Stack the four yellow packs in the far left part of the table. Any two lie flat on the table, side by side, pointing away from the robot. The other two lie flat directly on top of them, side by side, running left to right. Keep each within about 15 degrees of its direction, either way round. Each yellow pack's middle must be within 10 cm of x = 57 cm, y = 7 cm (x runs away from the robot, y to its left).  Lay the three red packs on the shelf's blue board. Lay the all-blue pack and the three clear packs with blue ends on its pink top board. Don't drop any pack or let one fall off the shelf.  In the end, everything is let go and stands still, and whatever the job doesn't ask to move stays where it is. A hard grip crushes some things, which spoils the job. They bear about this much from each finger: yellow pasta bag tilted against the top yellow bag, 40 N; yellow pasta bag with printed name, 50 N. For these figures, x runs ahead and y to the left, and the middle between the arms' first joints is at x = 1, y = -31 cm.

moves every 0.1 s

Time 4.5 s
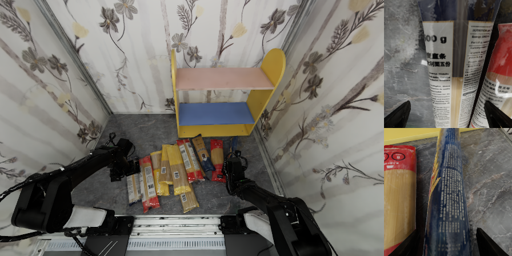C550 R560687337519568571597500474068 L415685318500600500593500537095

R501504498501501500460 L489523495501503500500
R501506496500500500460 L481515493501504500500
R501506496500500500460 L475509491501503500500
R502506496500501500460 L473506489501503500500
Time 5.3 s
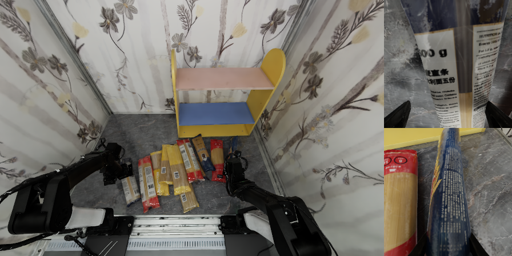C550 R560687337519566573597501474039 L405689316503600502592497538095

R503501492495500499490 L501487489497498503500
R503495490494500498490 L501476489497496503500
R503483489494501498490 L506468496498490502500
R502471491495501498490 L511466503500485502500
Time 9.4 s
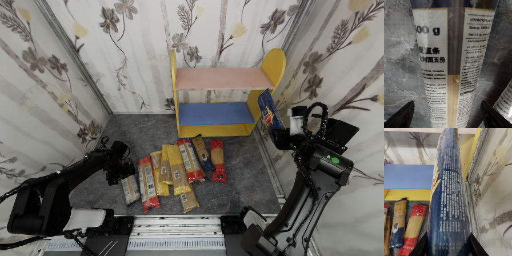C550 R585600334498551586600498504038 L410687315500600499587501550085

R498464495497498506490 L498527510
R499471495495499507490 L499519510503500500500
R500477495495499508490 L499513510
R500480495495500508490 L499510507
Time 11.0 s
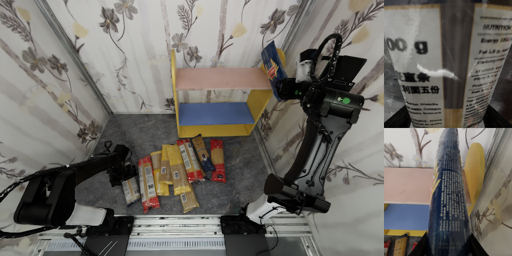C550 R586573371492539592600501508038 L410694316500600501587499549085

R509517576502507501490
R507513562502507499490
R506514541499507498490
R505518526496506497490
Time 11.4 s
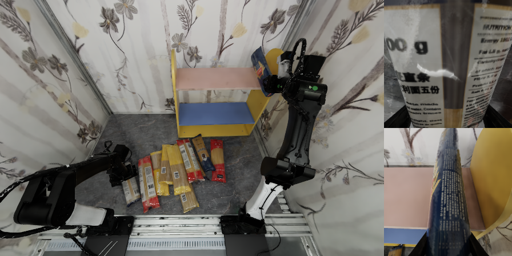C550 R586583391491543590600504508038 L410694316500600501587499549085

R505514512496506497490
R505514504495506498490
R506509502496506498490
R506505503498505498490
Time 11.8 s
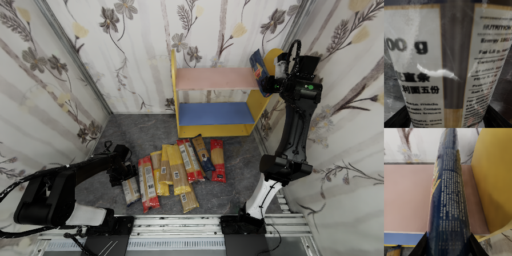C550 R586585393492545589600504508038 L410694316500600501587499549085

R505504503498505498534
R505503502499505498534
R505503502499505498530
R505522501492505500500
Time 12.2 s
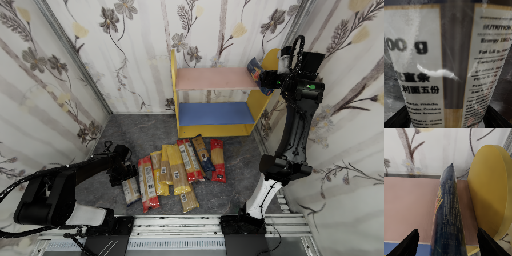C550 R586577394493535593600499508071 L410694316500600501587499549085

R505533499487505502500
R505535498486505502500
R505532497487505502500
R504529497488504503500
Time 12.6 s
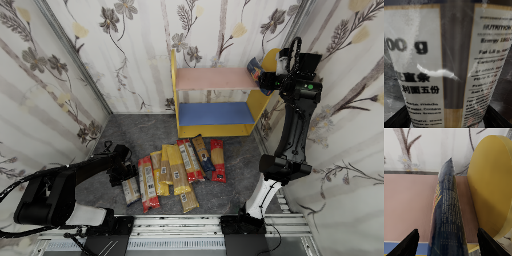C550 R586581394495540592600500506071 L410694316500600501587499549085

R502522497491502503500
R499502493498500503500
R497486491504498502500
R498470476507498502500
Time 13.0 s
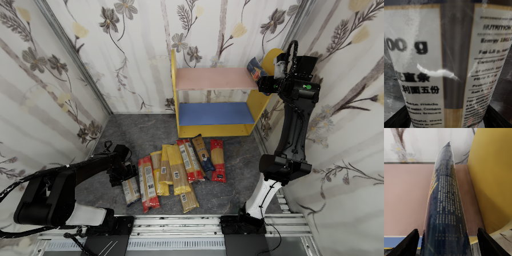C550 R587586394495546589600502504071 L410694316500600501587499549085

R499452460510499501500
R499446456512499500500
R501451458511501500500
R499467474508500500500
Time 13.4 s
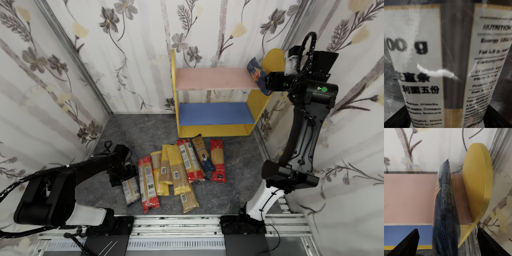C550 R587573383497537593600500503071 L410694316500600501587499549085

R499485488503499501500
R500497498
hold
R502502502
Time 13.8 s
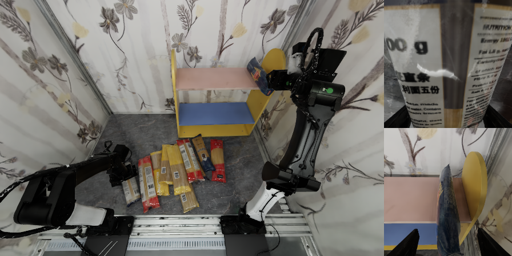C550 R586570380497536593600499503071 L410694316500600501587499549085

R503502503
R503502503
R502501503
hold
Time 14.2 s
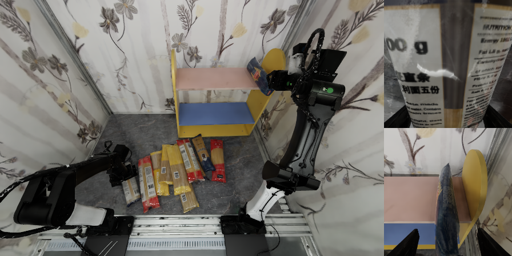C550 R587571381496536593600501504071 L410694316500600501587499549085

hold
hold
hold
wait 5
R498500490499498500500 L499502501499500501460
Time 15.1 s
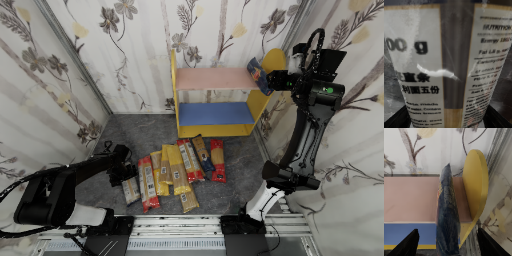C550 R587571381495536593600501504071 L410694316500600501587499549077

R496502480497497500500 L499502501499500501460
R496503456494497500523 L499502499499499501460
R495500431491497499523 L499502498499499501460
R487495417491499502513 L498502495497500501460
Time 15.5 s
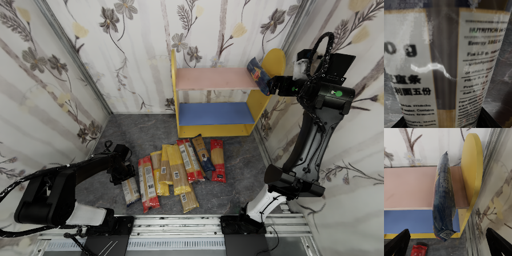C550 R590574371495543590600505503093 L410694317501600501587499549065

R479494415492500505500 L498501492496500501460
R460510432492501513500 L497492485493500501490
R450526450490502521500 L497483479490500501490
R438540466490503528500 L496464477489500501490
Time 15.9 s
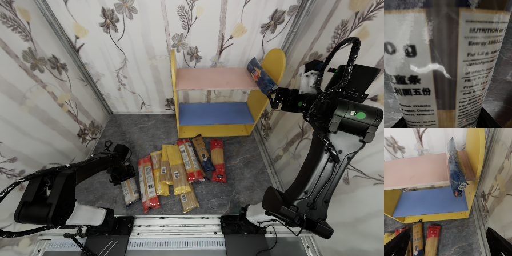C550 R578575350491548587599517501093 L409693315500600498587501549065

R432538475492504530500 L497445475489499501490
R429537478494506531478 L499429489495497500490
R431530478496508531478 L500421504501495500490
R432527480498509531487 L501427519502490500490
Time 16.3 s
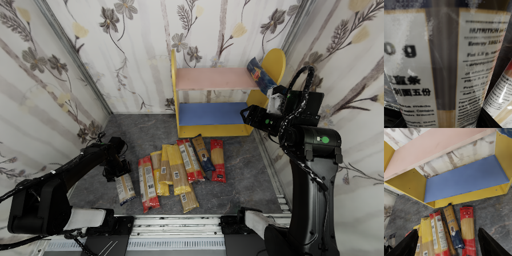C550 R551591341473554580589546499072 L409676316499600495586504551065

R433526482499510532500 L501436526502485500490
R433526485499510532500 L502447529500483500490
R434525487500510533500 L502454531498482500490
R433522488500510534500 L502457529498482500490
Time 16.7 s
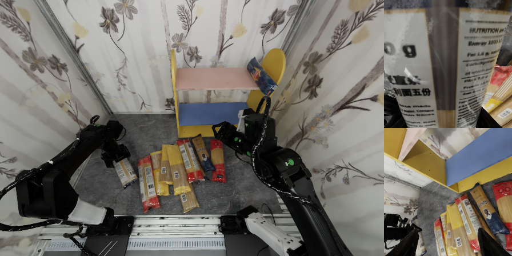C550 R524605332457551575573568496072 L409663329498600496578504562065

R431521488500509536500 L502456528499482500490
R429518487499508537500 L502456526500484499490
R427517486499507538500 L502457524500485499490
R427515485499506538500 L503463519501489499490
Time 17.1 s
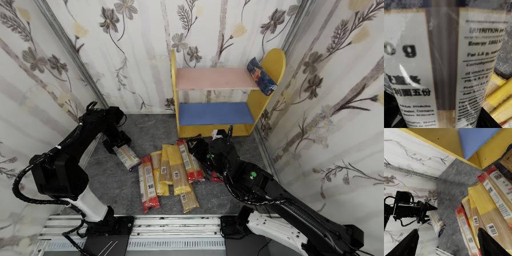C550 R497618323442542570551585492072 L409654342498600498568503573065

R427516486498504537500 L503469514502492499490
R431515487498503535500 L503476504502495498490
R434511486499502533500 L503480499502497498490
R439507489502500530500 L503482495502498498490
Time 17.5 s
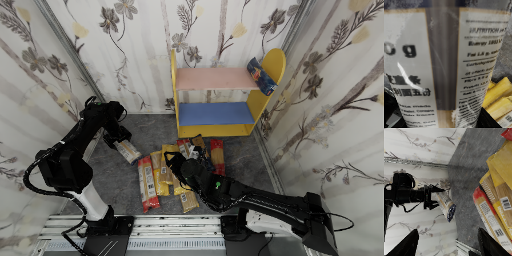C550 R473631317431531565530595487072 L409652346498600498565503576065

R443505491505499527500 L504482495502498498490
R449507497507498525500 L504482496503499498490
R451508498508497523500 L504482497503499498490
R455510501510497520500 L504482497503499498490
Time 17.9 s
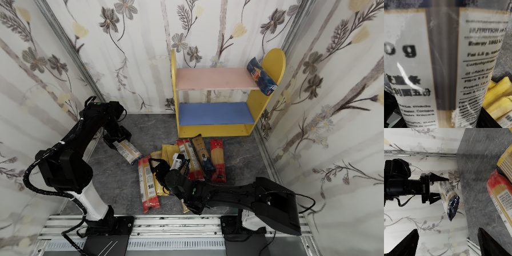C550 R455642316424518563515598490072 L409651346498600498565503576065

R458510502511497517500 L504484497503499498490
R468502501510497514500 L504488497502499498490
R476492501509498511500 L503491496
R487480498508499510500 L502492497
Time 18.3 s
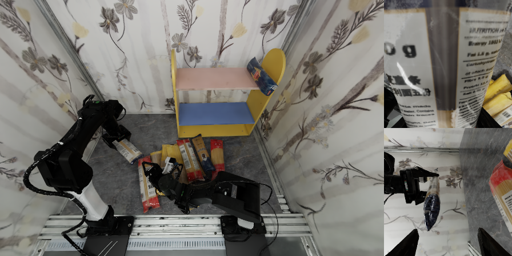C550 R445651318422509562507600494072 L409649345499600498564502577065

R493478497506499507500 L501493499
R497484496505499504500 L501494500
R498490496504499502500 L500497501
R498492496504499501500
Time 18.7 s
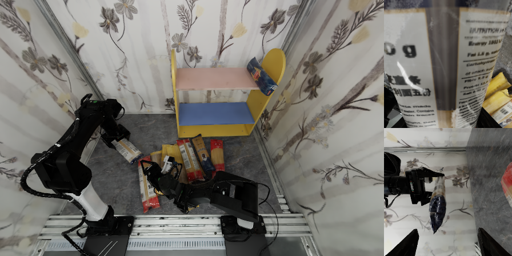C550 R444648318422504562502600496072 L410647345500600500564501577065

R499493496504499500500 L500501502
R499495496503500500500 L500502501
R499497497 L500501501
R500498498 L500501501
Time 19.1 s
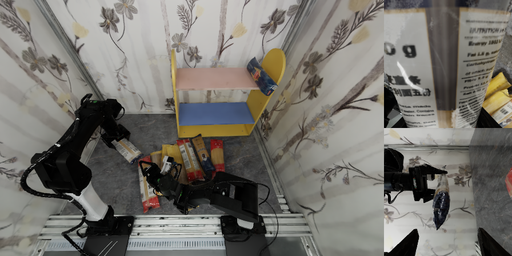C550 R443647317421502561502600498072 L410647345500600500564501577065

L500502501
R501500502 L500501501
R501500502 L500501501
L500501501
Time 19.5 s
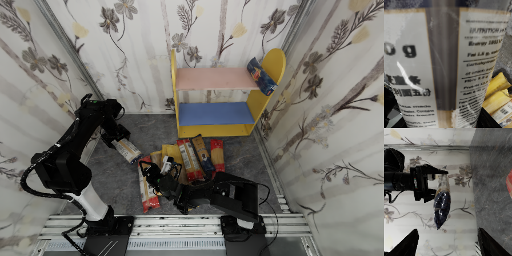C550 R443647317421502562502600499072 L410647345500600500564501577065

hold
hold
hold
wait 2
R493501504500499499500
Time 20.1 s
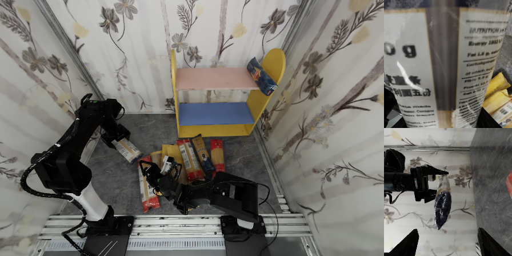C550 R443646317422502562501600499072 L410647345500600500564500577065

R486502508500498499500
R475504517
R468510524499497496500
R466513530498498495500
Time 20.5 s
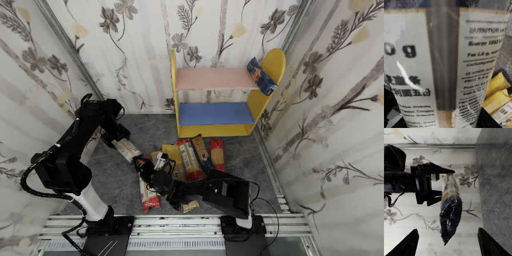C550 R435644322421498562498600500072 L410647345500600500564500577065

R467514531498499495500
R475514524498499495500
R482514517498499495500
R492515510498499495460
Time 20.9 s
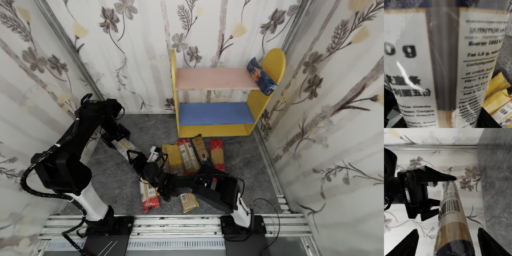C550 R427644329422499562498600500063 L410647345500600500564500577065

R497513506498499496460
R499512504498499496460
R500512504499499496467
R500510503500499496473
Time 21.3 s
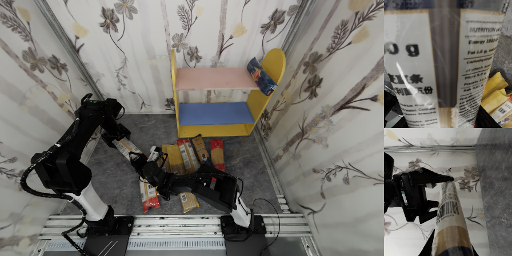C550 R427645330422499563498600498022 L410647346501600501565499576064

R499510501501499495478 L498501497
R499509501501499495478 L498501497
R499509501501499495479 L498501497
R499509501501499496490 L499501497
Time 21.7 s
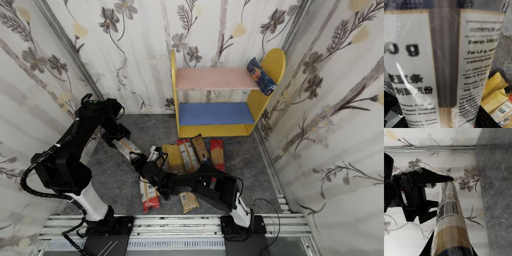C550 R427645330422500563498600498022 L410647346501600502564498577064

R499509500501499496490 L498501497
R499509500501499496490 L498501496
R500508500500499496490 L498501496
R500508499500500496490 L499501496
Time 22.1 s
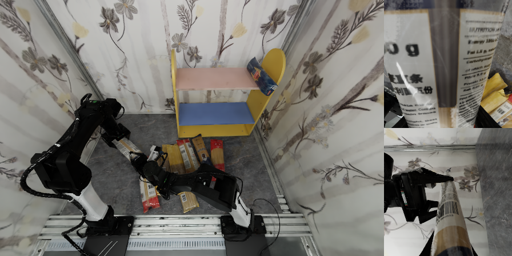C550 R426645331422499562498600498022 L410647346501600502564498577064

R500508499500500496490 L499501496
R500508499500500496490 L499501496
R500508499500500496490 L499501496
R500508499500500496490 L499501496
R500508499500500496490 L499501496
R500507499500500496490 L499501496
R500507500500500497490 L499501496
R501507500500500497490 L499501496
R500507500500500497490 L499501496
R500507499500500497490 L499501496
R500507500500500497490 L499501496
R501507500500500497490 L499501496
R501507500 L499501496
R500506500 L499501496
R500506500 L499501496
R500505500 L499501496
R500504500 L499501496
R500504500 L499501496
R500504500 L499501496
R500504500 L499501496
R501496500502500501490 L499500496
R501488499504500504490 L499500496
R501483499506500506490 L499500496499500501532
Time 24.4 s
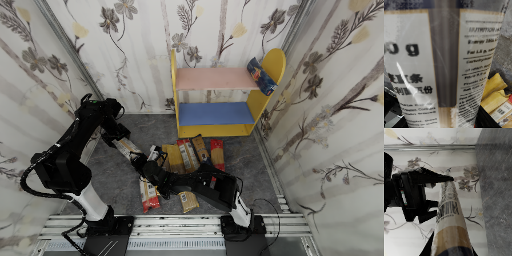C550 R426645331422500562499600500022 L410647346500600502564498577065

R501479499507500507490 L499500496499500501532
R501475500506500509490 L498494498502501500527
R501446501503500524490 L503487510509501496500
R498397505505503541490 L503472520519501494500
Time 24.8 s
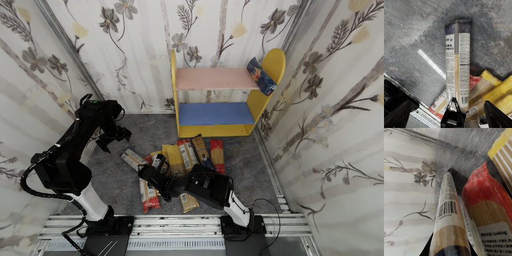C550 R430676328425533557540592499021 L407647342494600495564508576094

R491358510508505554490 L502457527527501493500
R504356514508510555490 L503449534532500492500
R517354519508515555490 L503447539535500492500
R542353524508523554490 L506459539531500492500
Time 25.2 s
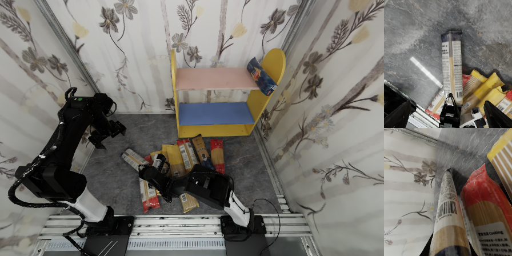C550 R430676328425533558541591502021 L406635342494599510564496576094

R564351530509530553490 L508470540527501493500
R572350533510532553490 L508479541524502493500
R570350535511531554490 L508482542522502493500
R552356530511526555490 L508483541522502493500
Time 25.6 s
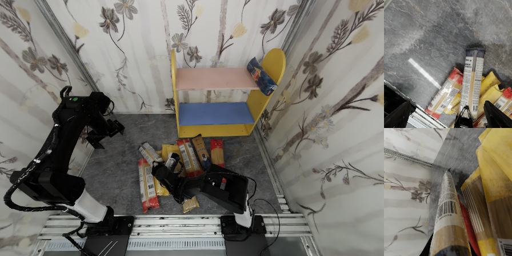C550 R453671333440534573547588497021 L406632341494599514564494576094

R533359521512519557490 L508483541522502493500
R513362514512513558490 L508483541522502493500
R503365509513509559490 L508483541522502493500
R499367509513508559490 L508483541521501493500
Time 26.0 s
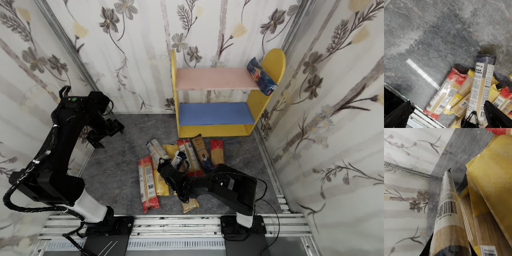C550 R459669335446534577548588495021 L406632342495599516564490576094

R499368509512508559490 L508485539520501494500
R498368509512508559490 L506488535517501495500
R498368509512508559490 L504492530514501497500
R499371509512508558490 L502494526512501498500
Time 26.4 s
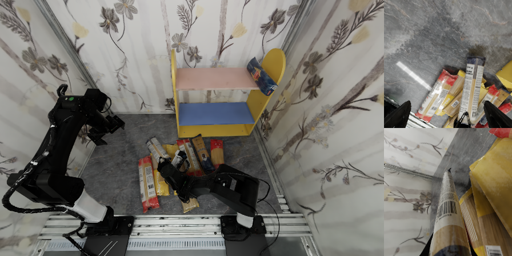C550 R459665336446531578544590495021 L407630347500597525564481575094

R498379509512507555490 L501495522510501500500
R496391507512505551490 L500496517508500500500
R495407504511502546490 L499497512505500501500
R496426501509500539490 L499499507503500501500
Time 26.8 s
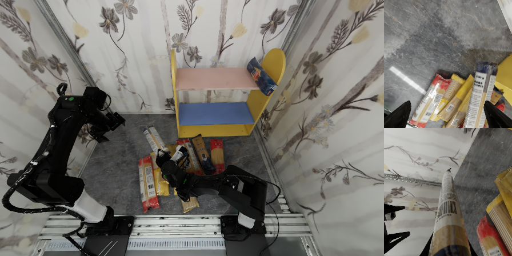C550 R459650338447517583527596498021 L408629350501595531564476573094

R497443499507499532490 L499500503
R497455499507498526490
R497460498507498522490
R497462498508498520490
